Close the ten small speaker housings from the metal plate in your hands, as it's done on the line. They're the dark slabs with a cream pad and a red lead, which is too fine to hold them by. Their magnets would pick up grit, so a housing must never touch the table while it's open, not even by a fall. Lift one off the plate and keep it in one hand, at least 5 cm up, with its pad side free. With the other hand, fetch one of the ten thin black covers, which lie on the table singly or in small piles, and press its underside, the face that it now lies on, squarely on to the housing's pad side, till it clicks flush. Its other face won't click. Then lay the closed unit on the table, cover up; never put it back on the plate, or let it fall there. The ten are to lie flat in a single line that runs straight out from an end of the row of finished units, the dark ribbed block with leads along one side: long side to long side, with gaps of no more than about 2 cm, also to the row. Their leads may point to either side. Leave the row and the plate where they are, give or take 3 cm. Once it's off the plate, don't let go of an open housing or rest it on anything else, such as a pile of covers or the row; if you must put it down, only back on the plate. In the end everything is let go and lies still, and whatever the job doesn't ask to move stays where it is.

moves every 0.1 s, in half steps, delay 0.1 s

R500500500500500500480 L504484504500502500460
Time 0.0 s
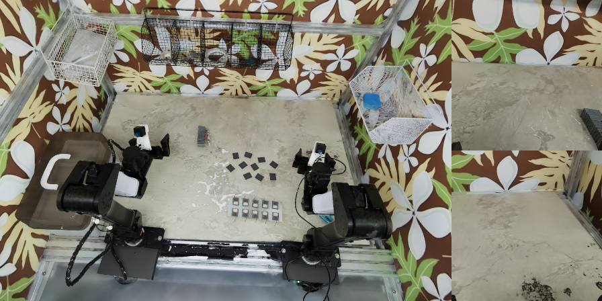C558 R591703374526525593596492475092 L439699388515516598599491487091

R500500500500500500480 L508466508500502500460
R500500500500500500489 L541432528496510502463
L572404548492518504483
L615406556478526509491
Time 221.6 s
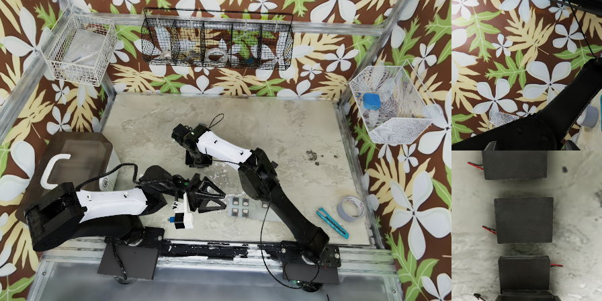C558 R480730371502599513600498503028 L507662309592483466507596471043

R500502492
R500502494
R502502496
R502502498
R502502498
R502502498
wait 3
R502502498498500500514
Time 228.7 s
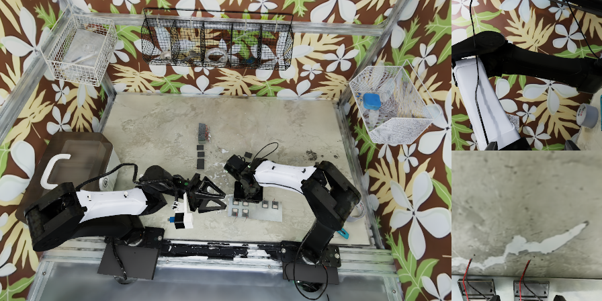C558 R526728333498600500600502492034 L507662309592483466507596471043

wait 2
R502506498500500498500
R504510496498500496500
R506514496
R506514496496500494500
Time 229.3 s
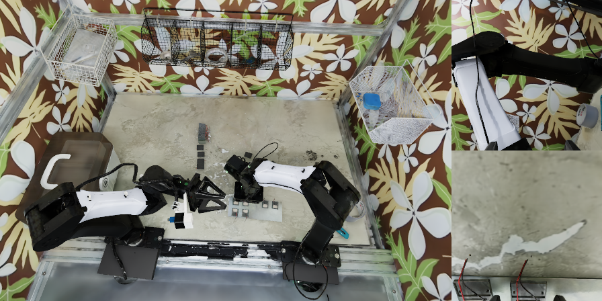C558 R526729333499600499600501492034 L507662309592483466507596471043

R504514496
R504514496
R502508498
R500504500
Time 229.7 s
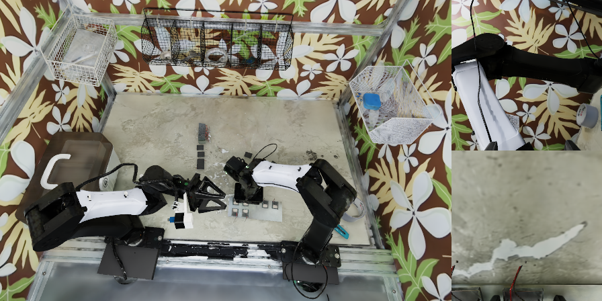C558 R527731332501600497600498492034 L507662309592483466507596471043

R500504500
R500504500
R500504500
R500504500
R500504500
R500504500
R500504500
R502504500
R502504502
R502504500
hold
R502504500500500500491 L500500502500500500528
R502504500500500500491 L500500500500500500528
R504502500500500498495 L500500500500500500514
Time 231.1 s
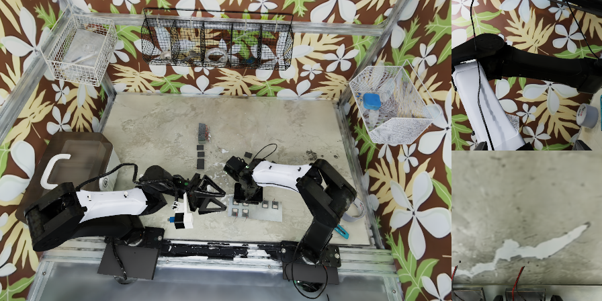C558 R526731332501600498600499492028 L507662309592483466507596471063

R504502500
R504502498
R504502498
R504502500500500498494
R504502500500500498494
hold
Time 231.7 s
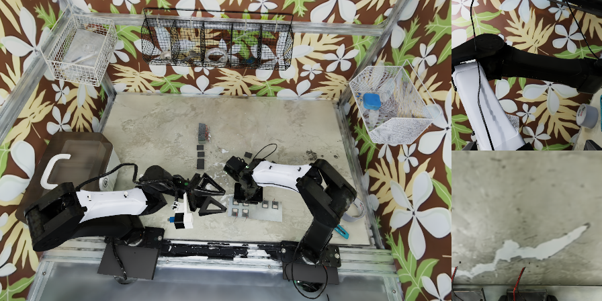C558 R526731332501600498600499492023 L507662309592483466507596471070

R504502498
R504502498
R504502498
R498488502504500502488 L497500514500494500500
R494474506508500508488 L495500526500490500500
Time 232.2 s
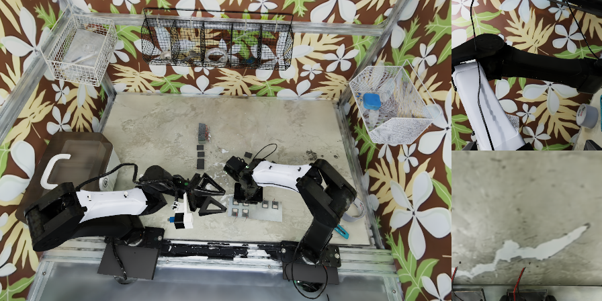C558 R526731332501600498600499492022 L507662309592483466507596471070

R483434517513500515489 L485500555500478500500
R473396525519498525489 L474500579500468500500
R455350530520486547489 L466500584500466500500
R439320529521474567490 L466506576498470502500
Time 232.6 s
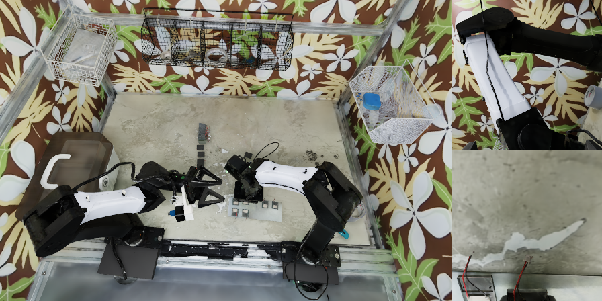C558 R525725334495600502600505492022 L504661318596482478512596474070

R439318521526460579490 L475514551496480504500
R442328507528448583490 L480518535494486504500
R448342493538440580490 L489518515494494504500
R449350487546436580490 L492516504494498504500
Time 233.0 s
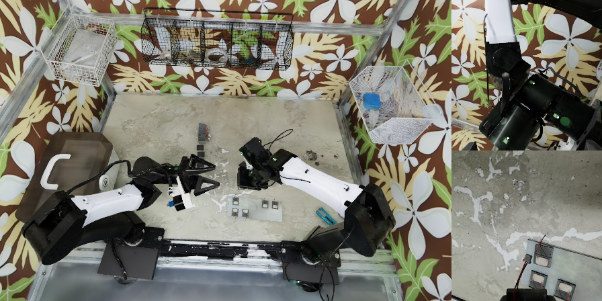C558 R519702339462591513592538508022 L500660328598482490515596476070

R457354476558434575490 L494514498
R459350476566434575490 L496514498
R466348470576434572490 L496514500
R470348465583434568490 L496514500
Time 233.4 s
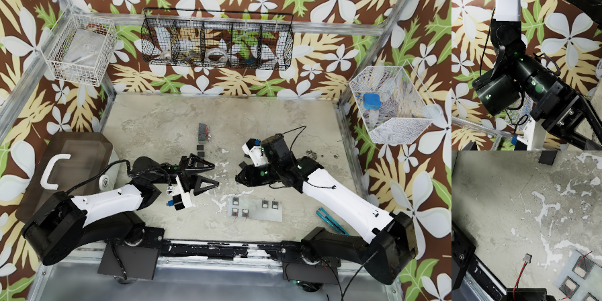C558 R516686337431571517570558540022 L500661328598482490515596475070

R478352455589436564490 L496512500
R481356447595438559490 L498510500
R483370443593442553490 L500506500
R483380443590448548490
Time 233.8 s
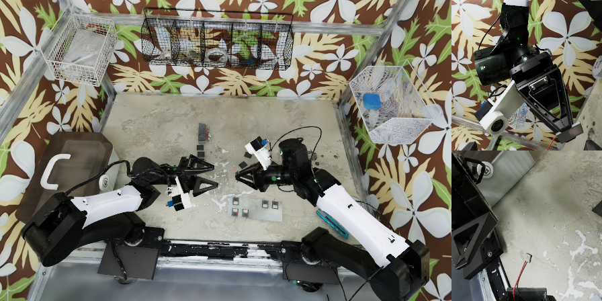C558 R515672332412544518541552575022 L499662328598483490514596474070

R468406456572460536490
R454428468554470529490
R453442478537480522490
R459452484527486517490
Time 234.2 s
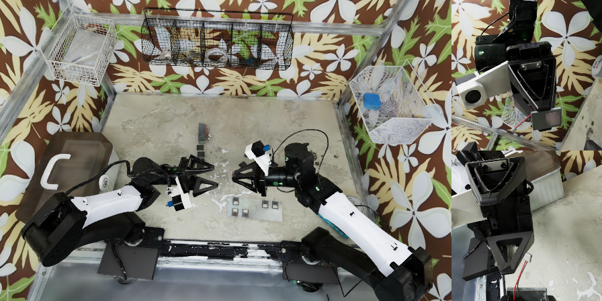C558 R510665327405528512522534591022 L499662328598483490514595474070

R480452491523494515490
R492452492519496513490
R498454490517496513490
R497456488515494511490
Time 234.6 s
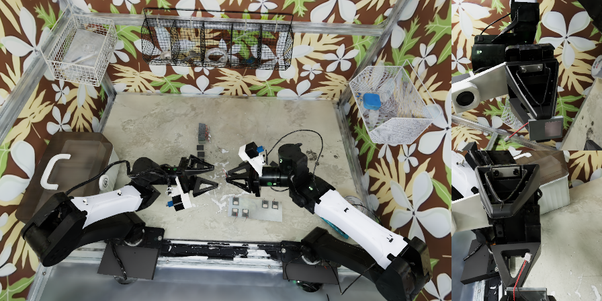C558 R507664327404526511519530593022 L499662328598483490514595474070

R497458488513494511490
R497458486513494511490
R499462486512494509490
R499468488510496507490
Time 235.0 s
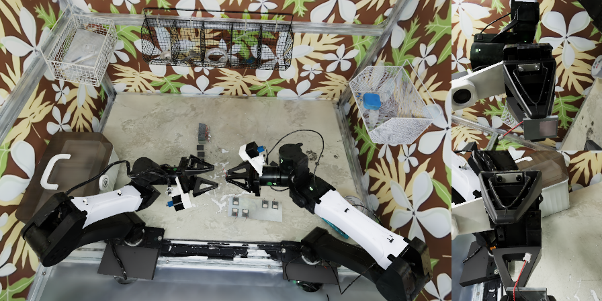C558 R507663327403523511518528594022 L499662328598483490514595474070

R500476492506496506490
R498486496
R498490498
R498492500
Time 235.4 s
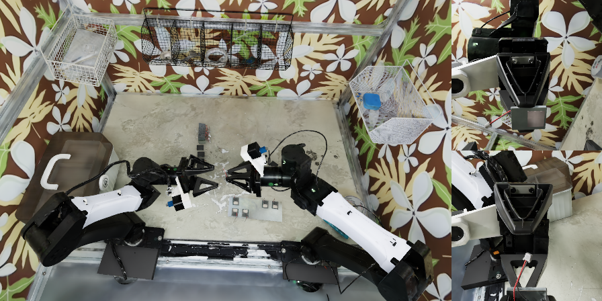C558 R507660326403521511516526595022 L499662328598483490514595474070

R500496500
hold
hold
hold
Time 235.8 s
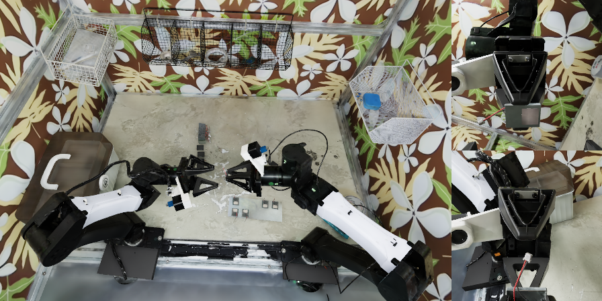C558 R506659326402520510515525596022 L499662328598483490514595474070

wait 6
R492506500
R484506501
R476508501
R476506503
R478500507
R480500509502506502490
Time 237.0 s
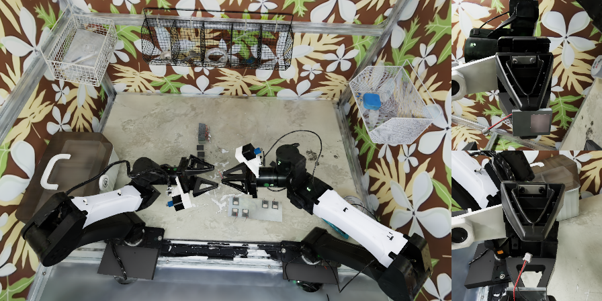C558 R503661324403521507513526596022 L499662328598483490514595474070

R483500511500508502490
R483500511500508502490
R485498511500506502490
R487498511500506502490
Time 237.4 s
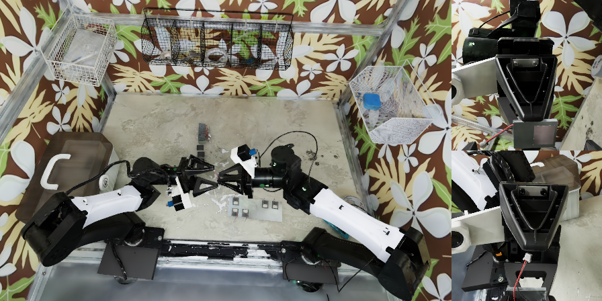C558 R500662324403521507513525596022 L499662328598483490514595474070

R488496509500506502490
R488494509500506502490
R490492506500506502490
R492494508500506502490
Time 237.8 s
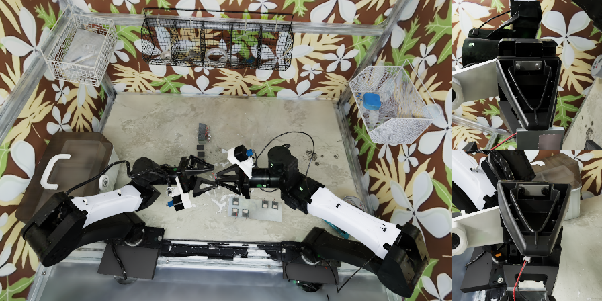C558 R499663324403522507513525596022 L499662328598483491514595474070

R494492508500506504490
R496490508500506504490
R496492508
R498494506
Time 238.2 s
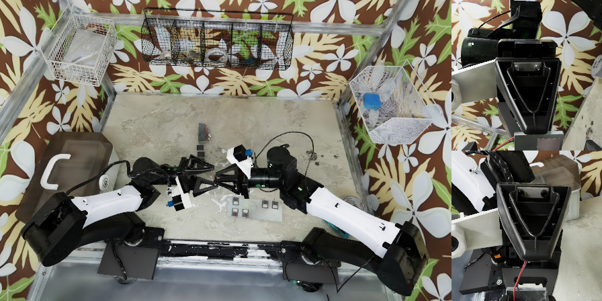C558 R498662325403521508513525596022 L499662328598483491514595474070

R498496506
R498498504
hold
hold
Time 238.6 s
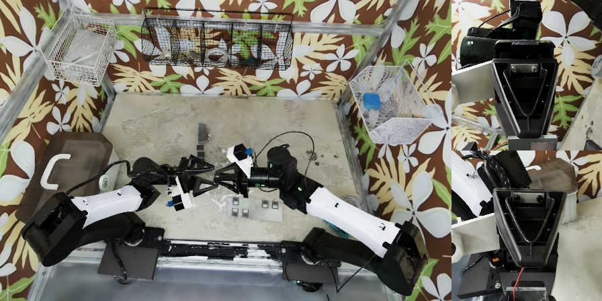C558 R498662326403520510515525596022 L499662328598483491514595474070

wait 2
R502502500
hold
R504502500
R506502500
R506502500
R506502502
R506502502
R506502502
R504502500
R504502498
R504504498
R502504498
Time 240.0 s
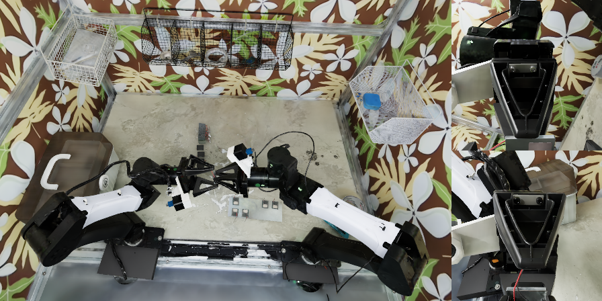C558 R498661326402520510515525596022 L499662328598483491514595474070

R502506498
R500508498
R500506498
R500506498
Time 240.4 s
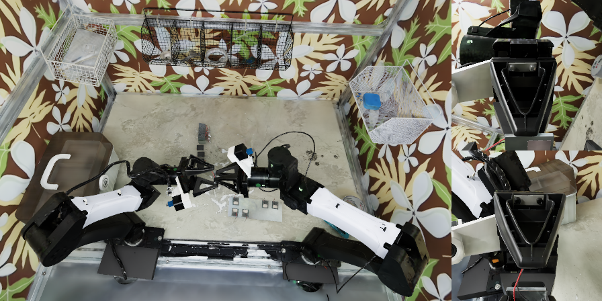C558 R498661325403520510515525596022 L499662328598483491514595474070

R500506498
R500504500 L500500500502500500460
L500500500502500500460
L500500500500500500464
L500498500500500500484
